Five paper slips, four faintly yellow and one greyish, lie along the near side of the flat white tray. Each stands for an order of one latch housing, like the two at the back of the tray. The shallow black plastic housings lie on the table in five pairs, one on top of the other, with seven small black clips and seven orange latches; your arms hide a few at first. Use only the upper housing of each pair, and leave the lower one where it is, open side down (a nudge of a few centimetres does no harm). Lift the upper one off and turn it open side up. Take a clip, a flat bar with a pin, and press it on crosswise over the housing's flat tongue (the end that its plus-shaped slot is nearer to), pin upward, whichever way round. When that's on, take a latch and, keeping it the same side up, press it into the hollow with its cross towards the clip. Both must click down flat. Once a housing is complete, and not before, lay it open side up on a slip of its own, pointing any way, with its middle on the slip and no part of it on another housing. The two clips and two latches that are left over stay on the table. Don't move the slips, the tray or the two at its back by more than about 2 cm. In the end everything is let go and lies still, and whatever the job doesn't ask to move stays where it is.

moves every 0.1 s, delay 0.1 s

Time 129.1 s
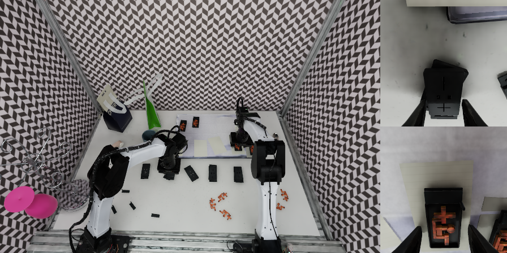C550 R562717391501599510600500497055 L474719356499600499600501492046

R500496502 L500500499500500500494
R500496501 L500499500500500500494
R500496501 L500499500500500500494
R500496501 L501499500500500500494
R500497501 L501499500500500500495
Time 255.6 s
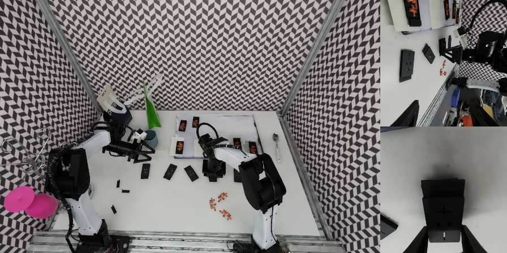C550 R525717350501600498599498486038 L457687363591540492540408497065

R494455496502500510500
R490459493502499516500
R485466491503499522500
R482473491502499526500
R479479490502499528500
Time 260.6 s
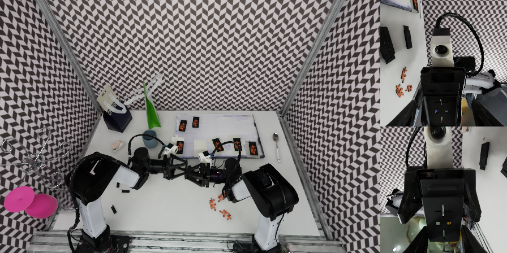C550 R493686339400501508501600498038 L495685346600501492501400501071

L500501500500500500494
L500501500500500501494
L499501500500500501494
L500501500500500501494
L500501500500500500494
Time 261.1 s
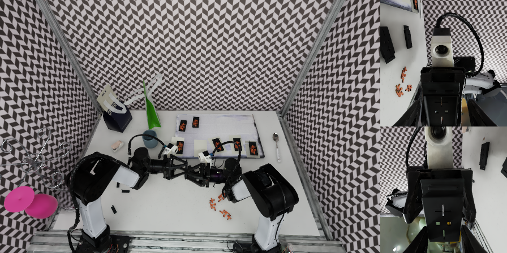C550 R493686339400501508501600498038 L495685346600501492501400502060

L500500500501500500494
L500500500501500500494
L500500500501500500494
L500500500500500500494
L500500500500500500494
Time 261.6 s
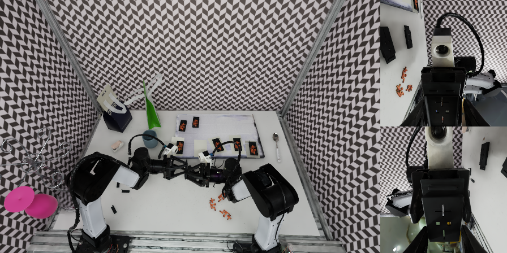C550 R493686339400501508501600498038 L495686346600501492501400501049

L500500500500500500494
L500500500500500500494
L500500500500500500494
L499499500500500500494
L500499500500500500494
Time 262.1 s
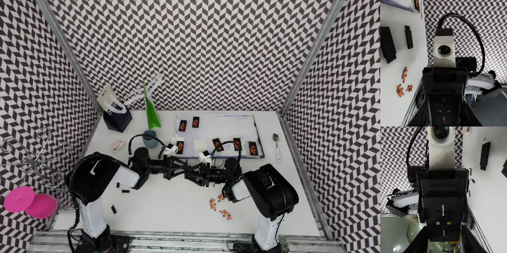C550 R493686339400501508501600498038 L495686346600501493501400502039

L500499500500500500494
L500499500500500500495
L500499500500500500495
R500501500499500500523 L500499500500499500507
R500501500499500500523
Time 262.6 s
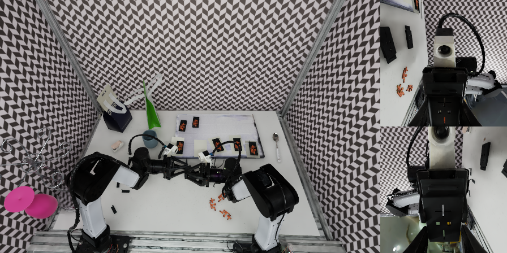C550 R493686339400501508501600498043 L495686346600501493501400502038

R500501500499500500514
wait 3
R504501499 L496499499
R508501499 L492499499
R518501498 L484499499
R527501497 L478499500500500502500
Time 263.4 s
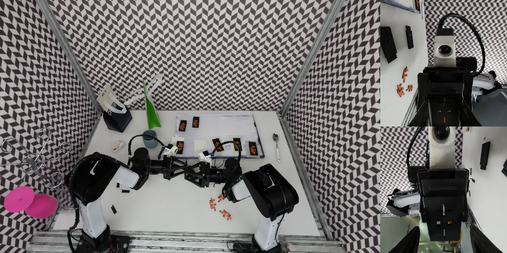C550 R494686339400501508501600497061 L495686346600501493502400502038

R533502495499501498500 L480502498499499507500
R533500492499501496500 L485505495499498511500
R527503489497502490500 L490512489496498517500
R521510489494503485500 L491522488493496523500
R517520488489505481500 L492530488490494527500
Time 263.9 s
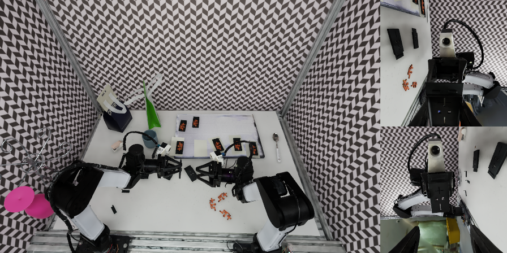C550 R505684339401506514505600497061 L489684346599511497511401501038

R516529490484507478500 L494532488490493529500
R517534492482509475500 L493531489491493530500
R518534491481510474500 L491530489491493530500
R520532489482510474500 L490528489491492530500
R520530488483510474500 L489526489491492530500
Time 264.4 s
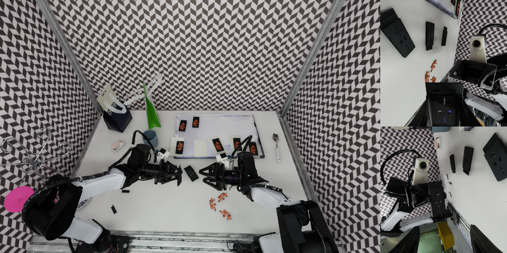C550 R510689337407531520528594483061 L487692340591542502542410510038

R520527488484510474495 L489524489492491530500
R520525489485510474495 L488522490493491529500
R520522489486510474494 L487521491493491529500
R520521488486510474494 L486520491493490529500
R521520489486510474494 L486519491492489529500
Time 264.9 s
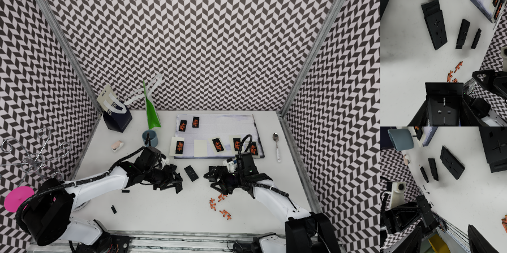C550 R517696335424560524550578462054 L486699335571570505569430518038

R521520489485511474494 L485522491491489530500
R522519489485511475495 L484525490490488531500
R522519489485512475500 L482527489490488531500
R524521488484512474500 L481526488491488531500
R524521488484512474500 L481524488491487531500
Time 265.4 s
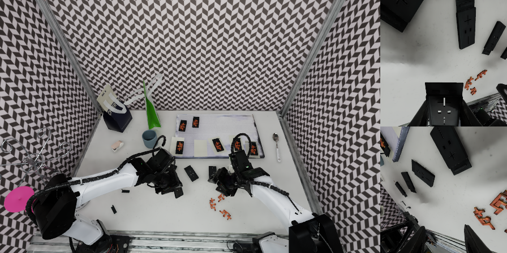C550 R522701333446582522563556447046 L484704331545589505585456527038

R525521488484513473500 L481522489492487531500
R525519487484513473500 L481521488492487532500
R525518487485513473500 L480520488493488529500
R526517487485513473500 L479520489493489526500
R525515487486512476500 L480522491495491520500
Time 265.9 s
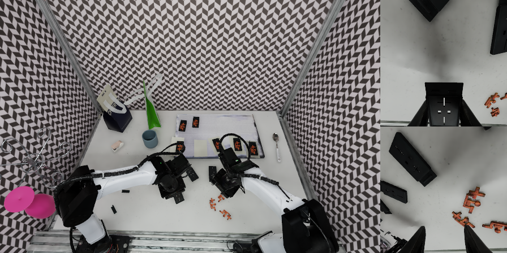C550 R528707331473596512568528432046 L483710328515599503592485537038

R524513487488510479500 L482522494496493515500
R521510487490509482500 L486521496497495511500
R517506488492506486500 L488516496497496509500
R514504490493505488500 L489517496497497508500
R512504491494504490500 L489518496497497507500
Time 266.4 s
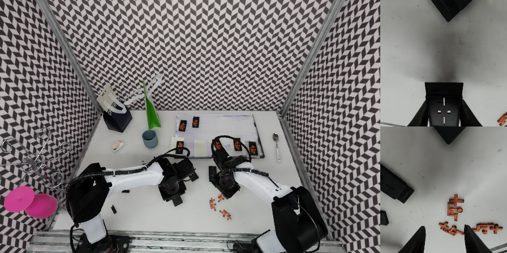C550 R532710329492600505564509424046 L481714327505600502591495541038

R511504491494503491500 L489518495497497507500
R510503490494502492500 L489519495497497507500
R509502491495501493500 L489519495497497507500
R507501491495501494500 L489518496498497507500
R507502491495501495500 L489517495498497507500
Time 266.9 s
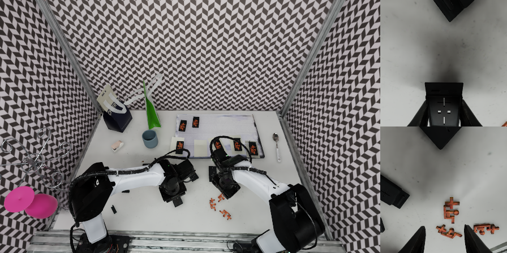C550 R533711329496600503562505422046 L481717327505600501591495541038

R507502491495501495500 L490514495498498506500
R506502492496500496500 L490512495497498506500
R504501495497500497500 L489512495497498506500
R502500497 L489511495497498507500
L489511495497497507500
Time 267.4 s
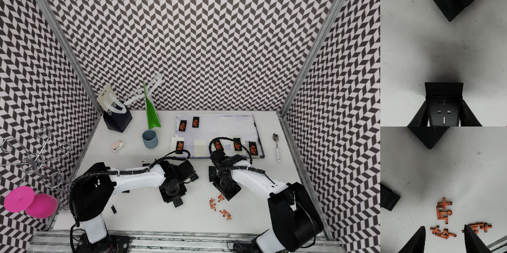C550 R535711327500600499562499421046 L481718327505600502591495541038

L489509495497498506500
L491505496498498505500
L494502497498499503500
L496501499
hold
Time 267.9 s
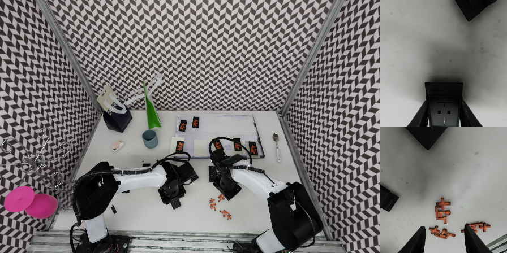C550 R535711327501600499562499421046 L478721326500600500590500543038

hold
hold
L500500500500500500517
L500500500500500500517
L502500501500500499511
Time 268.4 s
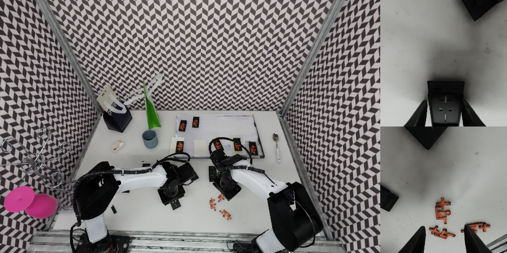C550 R535711327501600499562499421046 L477721325497600499590503543049

L506501503
L506500504501500497500
L506501504501500497500
R498504499 L506496504501500497500
R496507498501499500500 L507492504501500497500
R494515497 L507480504501500497500
R495522495500499500500 L507468504501500497500
R499524496 L505460504502502496500
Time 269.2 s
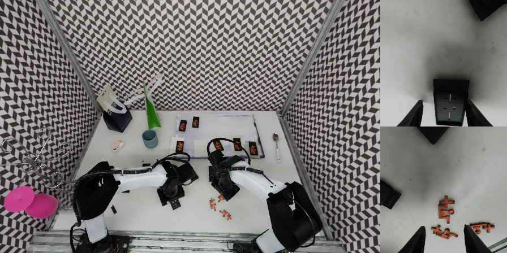C550 R533713327500600500563500422046 L476719325496600498590505543054

R500521498 L501455503502503496500
R500516501 L493461503501510496500
R500514501 L488468504501516497500
R501512499 L482480504501523497495
R502511498 L479487505501527497495
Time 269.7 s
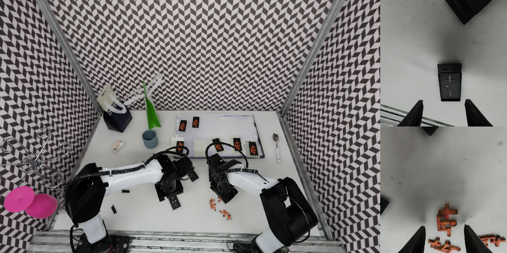C550 R533719327500600500563500423046 L475709326496600498593504535054

R502508497 L477492505501530497494
R502506497 L477494505501532497494
R503505497 L478494506502533496494
R503505496 L479494507502533495494
R503505496 L480494509503533495494
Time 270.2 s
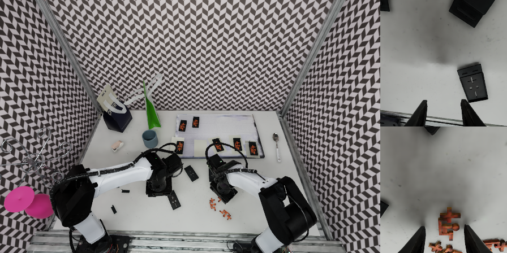C550 R532720327499600501563501423046 L464709327495600496600506504043

R503504496 L482494510503534494494
R502503498 L482495510503534494500
L482495510503534494500
L483495510504534494500
L483496510504534494500
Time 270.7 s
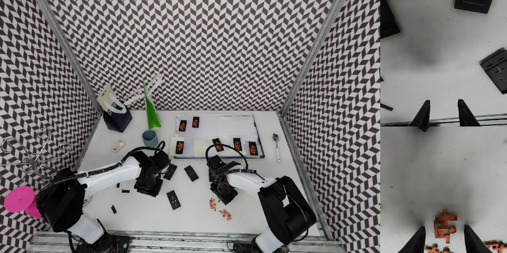C550 R533721326500600500563500423046 L454709328495600495595504469036

L483496510504535494500
L483496511504535494500
L483496512504535494500
L483496512505534494500
L482497511505534495500
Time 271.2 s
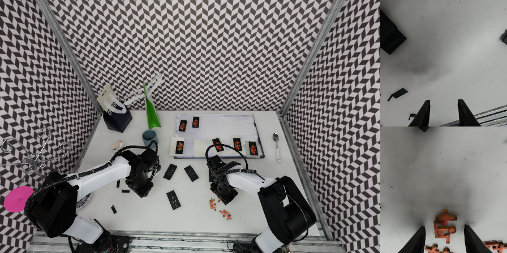C550 R533721326500600500563500423046 L444710330495600495577500437036

L482497511505535495500
L482497512505535495500
L482497512505535495500
L482497512505535495500
L482497512505535495500
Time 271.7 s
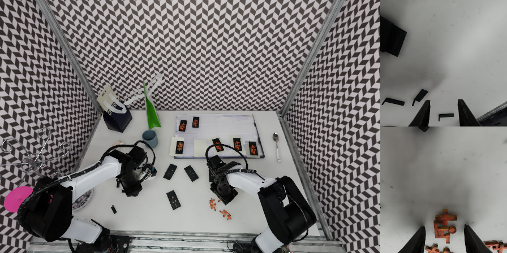C550 R533721326500600500563500423046 L434711332495600495550498413036

L483497512505534495500
L485497511505531495500
L489497510505527495500
L492496510506523495500
L495496510506520496500
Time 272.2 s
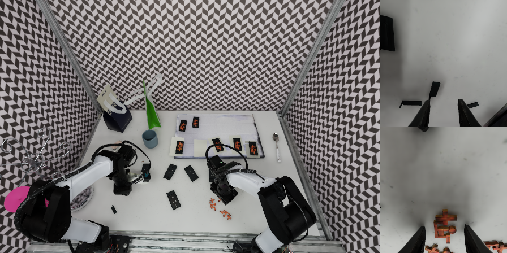C550 R533721326500600500563500423046 L426712333496600494520495402036

L496496509506518496500
L496496509505516496500
L497496508505513496500
L497496509505511496500
L498496508505511496500
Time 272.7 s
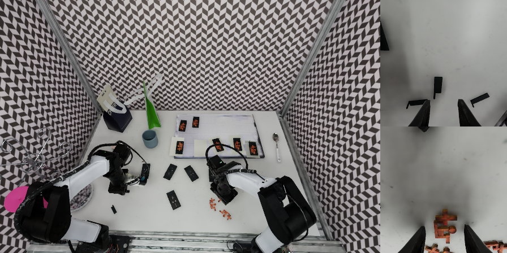C550 R533721326500600500563500423046 L423712334496600495503495400036

L500496508506508496500
L502496507506506496500
L503496507506504496500
L504495507505503497500
L504495508505502497500
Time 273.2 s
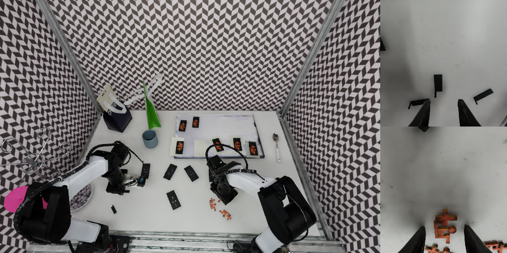C550 R533721326500600500563500423046 L422712334496600495496495400036

L504495507505502497500
L504495507505501497500
L503497505504501497500
L503499503502500497500
L502501501
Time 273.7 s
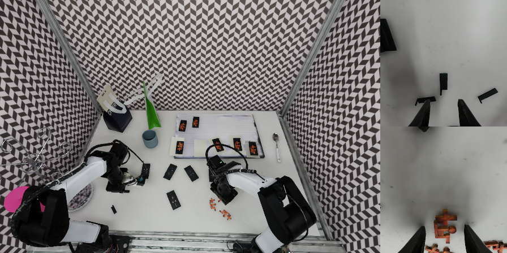C550 R533721326500600500563500423046 L422711336498600500494500400036

L502501499
L501501498
L500501498
hold
hold
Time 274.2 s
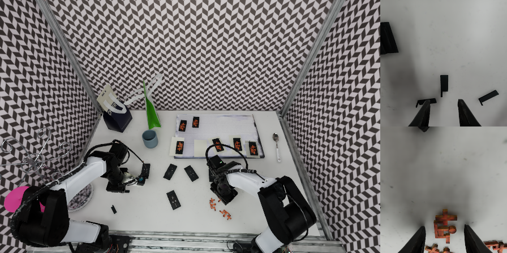C550 R533721326500600500563500423046 L423711336500600500494500400036

hold
L498504500
L497508500
L497514501
L498516502
L498517503
L499516503
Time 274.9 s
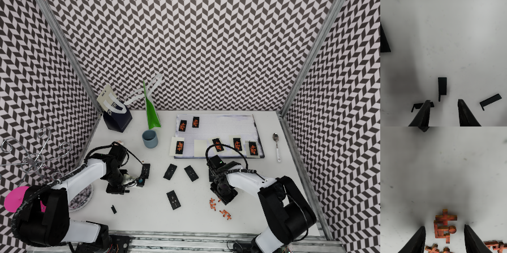C550 R533721326500600500563500423046 L422715336500600500495500400036

L500514503
L500511503
L500511503
L500511502
L500511501
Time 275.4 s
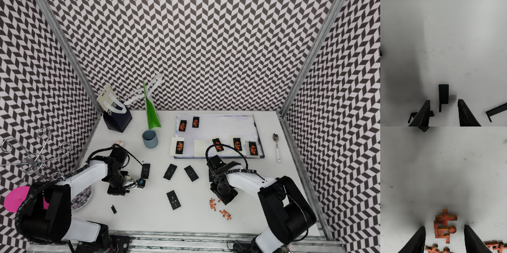C550 R533721326500600500563500423046 L421719336500600501495501400036

L500509501
L500507501
L500505501
L500504500
L500504499
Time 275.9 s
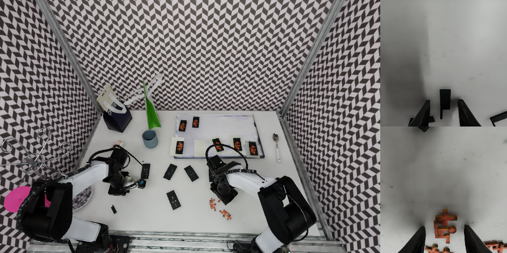C550 R533721326500600500563500423046 L421720337500600501495501400036

L500504499
L500503499
hold
hold
hold
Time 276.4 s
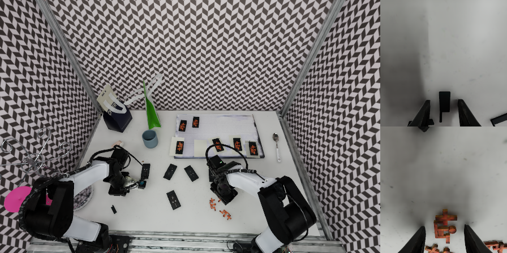C550 R533721326500600500563500423046 L421721337500600500495500400036

L500502500
L500505500
L500504500499500501494
L500504500499500501494
L500504499499500501489
L499504499499500501489
L499504499499500501489
L499503499499500501489
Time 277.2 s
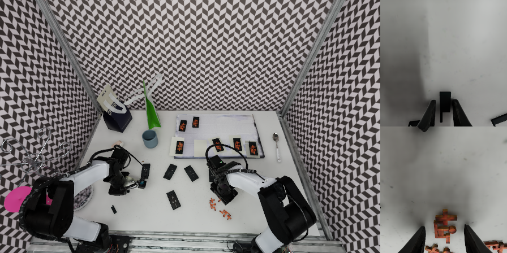C550 R533721326500600500563500423046 L421721337500600500495500400021

L499503499499500501490
L499501499499500501492
L499501499499500501494
L499501499499500501495
L499501499499500501495
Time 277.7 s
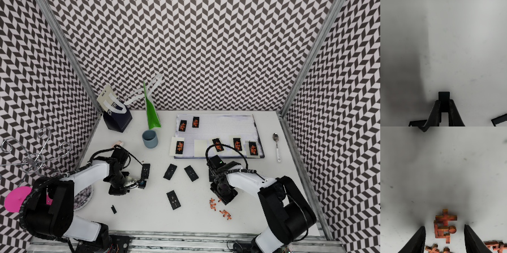C550 R533721326500600500563500423046 L421721337500600500495500400012

L499498499499500501504
L499494499
L499483499
L499472499
L503460501500499501500
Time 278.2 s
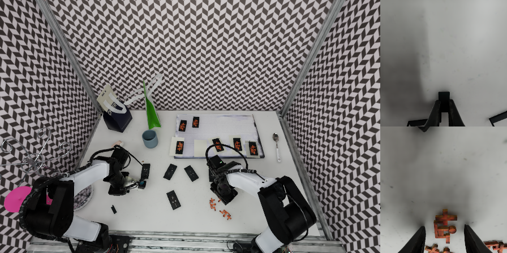C550 R533721326500600500563500423046 L421720336499600498495498400012

L506453501502498500500
L514459498501495500500
L523468493500493501500
L534482491498489501500
L539490492499486501500
